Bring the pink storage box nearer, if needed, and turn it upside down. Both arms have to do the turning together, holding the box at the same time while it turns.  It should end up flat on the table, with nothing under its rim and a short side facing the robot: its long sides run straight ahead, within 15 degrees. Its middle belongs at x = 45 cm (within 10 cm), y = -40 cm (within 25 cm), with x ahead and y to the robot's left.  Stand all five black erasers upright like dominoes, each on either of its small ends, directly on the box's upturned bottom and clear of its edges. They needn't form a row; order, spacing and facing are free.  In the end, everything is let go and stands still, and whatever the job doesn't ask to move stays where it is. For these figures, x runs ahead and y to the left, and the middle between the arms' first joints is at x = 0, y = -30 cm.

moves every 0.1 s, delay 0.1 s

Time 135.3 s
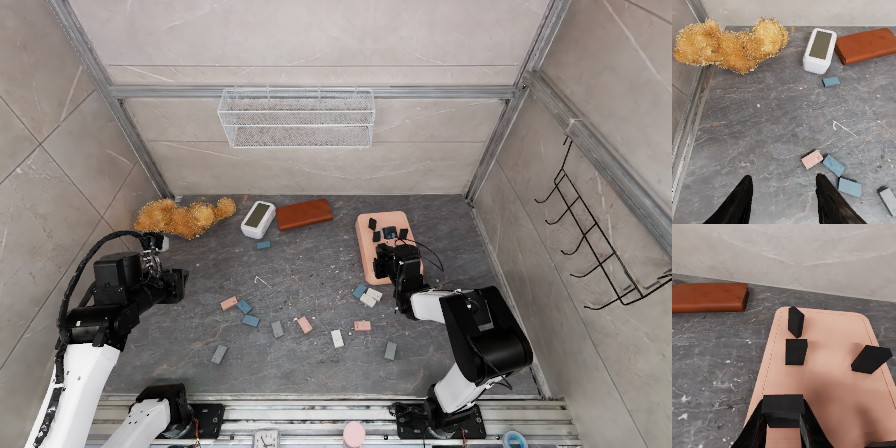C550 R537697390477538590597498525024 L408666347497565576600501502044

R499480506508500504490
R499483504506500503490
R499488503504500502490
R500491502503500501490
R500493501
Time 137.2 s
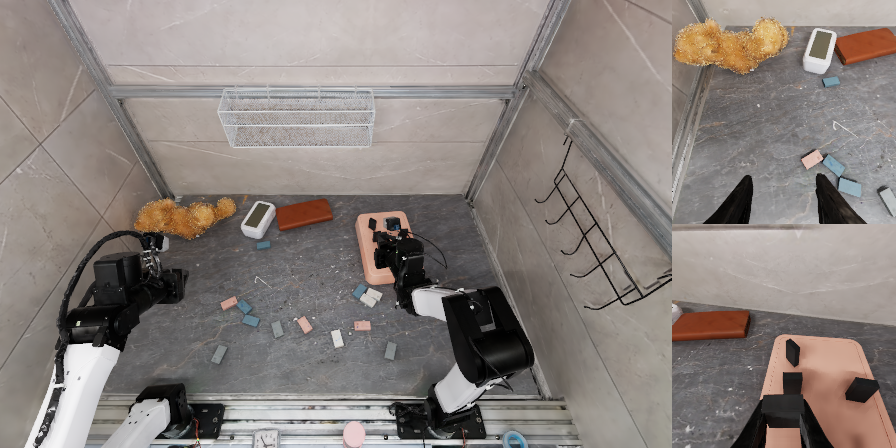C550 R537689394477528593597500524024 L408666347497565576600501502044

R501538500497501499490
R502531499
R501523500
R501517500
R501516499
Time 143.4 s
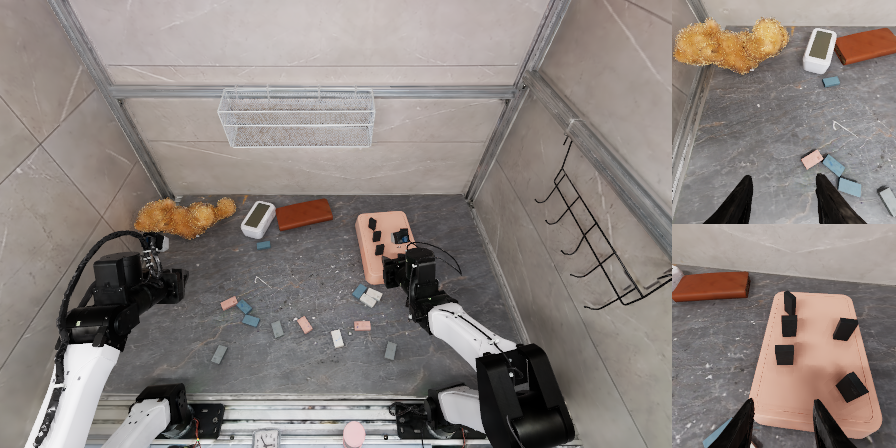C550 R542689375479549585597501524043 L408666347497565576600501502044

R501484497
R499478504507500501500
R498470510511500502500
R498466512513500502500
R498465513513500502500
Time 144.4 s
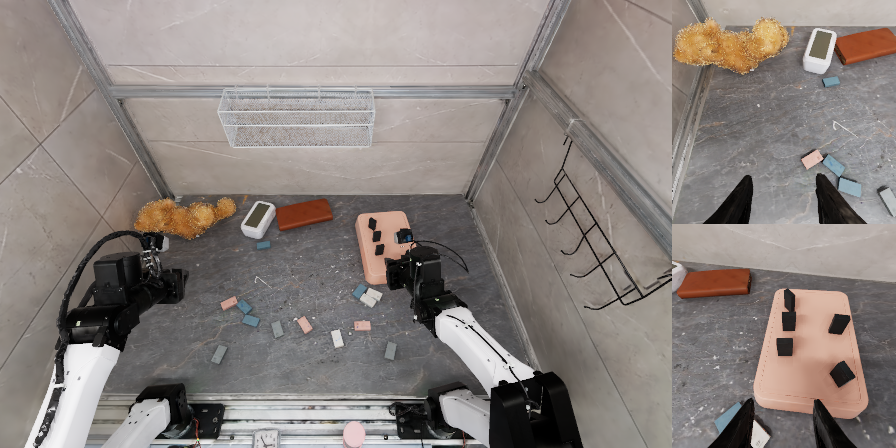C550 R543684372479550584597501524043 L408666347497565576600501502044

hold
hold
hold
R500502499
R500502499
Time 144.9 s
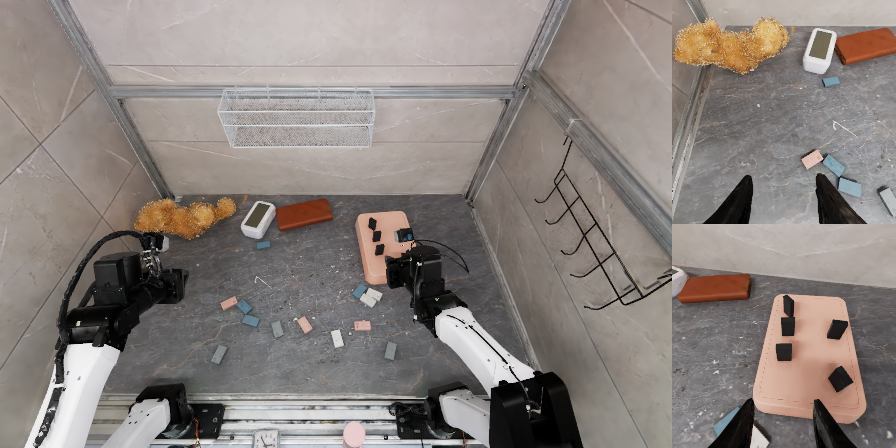C550 R543683373479548585597501523043 L408666347497565576600501502044

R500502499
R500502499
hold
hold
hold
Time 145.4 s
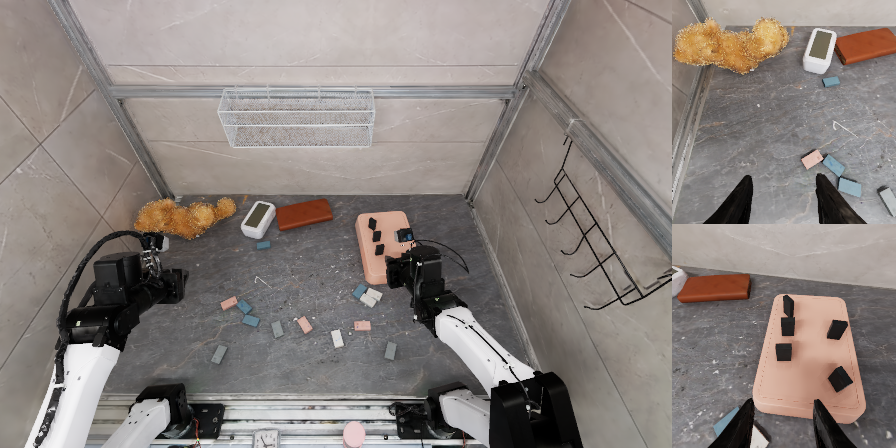C550 R543683373479548585597500523043 L408666347497565576600501502044

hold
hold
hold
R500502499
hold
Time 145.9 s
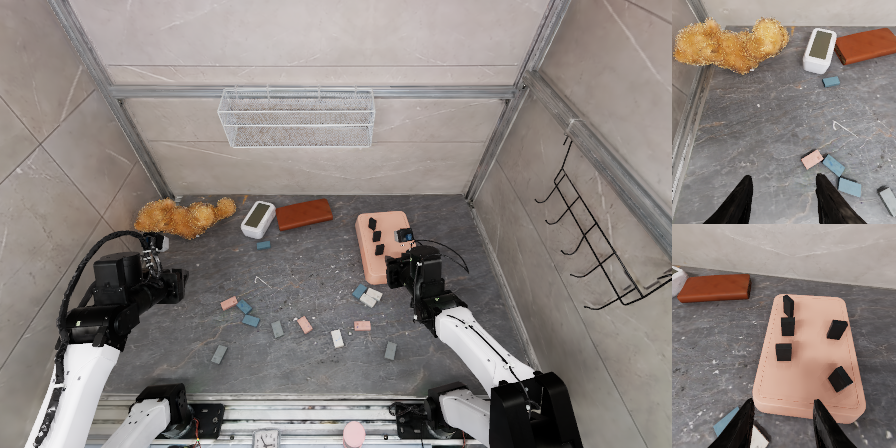C550 R543683373479548585597500523043 L408666347497565576600501502044

done
